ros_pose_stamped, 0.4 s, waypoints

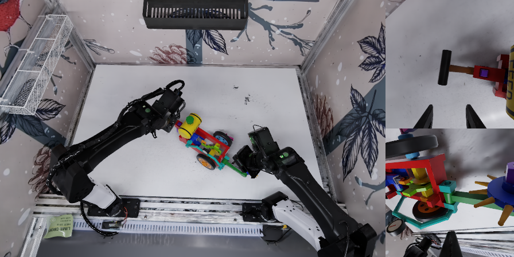R 158 -162 120, 19 47 -86, -63 -62 -47, 0. L 321 112 176, 55 6 -83, -41 -85 -33, 36. Camera -100 -22 908, 45 3 -89, 4 -100 -1
right_pose: {position: {x: 0.1581, y: -0.1622, z: 0.1199}, orientation: {x: -0.899, y: 0.349, z: -0.001, w: 0.264}}
right_gripper: {position: 0.0000}
left_pose: {position: {x: 0.3210, y: 0.1124, z: 0.1762}, orientation: {x: -0.923, y: 0.251, z: -0.272, w: 0.104}}
left_gripper: {position: 0.0365}

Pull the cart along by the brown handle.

left_pose: {position: {x: 0.3295, y: 0.1199, z: 0.1565}, orientation: {x: -0.857, y: 0.344, z: -0.322, w: 0.208}}
left_gripper: {position: 0.0349}
